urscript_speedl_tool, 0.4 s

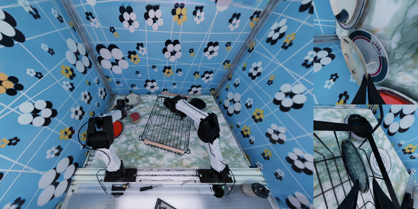R 231 661 452, 64 71 29, 72 -42 -55, 28. L -336 735 507, -40 76 52, 48 65 -59, 4. Camera 798, 0 77 64, 100 0 0

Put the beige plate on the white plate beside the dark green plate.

speedl(in_tool([-0.003, 0.006, -0.002, -0.01, -0.01, -0.01]), a=5) # right
rq_move(205) # right
speedl(in_tool([-0.001, 0.004, 0.010, -0.01, -0.01, 0.02]), a=5) # left
rq_move(200) # left
